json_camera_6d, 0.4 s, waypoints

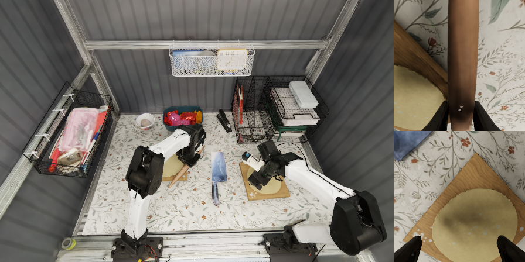R 282 207 860, -9 40 91, 68 -64 35, 88. L -42 166 930, -4 63 77, 81 47 -34, 27. Camera 882, -1 -63 -77
{"right": {"position": [0.282, 0.207, 0.860], "rotation": [-0.725, -0.652, 0.221, 0.683, -0.641, 0.350], "gripper": 0.088}, "left": {"position": [-0.042, 0.166, 0.930], "rotation": [0.583, -0.615, 0.532, 0.812, 0.472, -0.344], "gripper": 0.027}}

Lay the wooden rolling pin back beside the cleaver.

{"right": {"position": [0.282, 0.207, 0.860], "rotation": [-0.725, -0.653, 0.220, 0.683, -0.641, 0.350], "gripper": 0.088}, "left": {"position": [0.000, 0.178, 0.907], "rotation": [0.195, -0.764, 0.616, 0.981, 0.161, -0.111], "gripper": 0.016}}
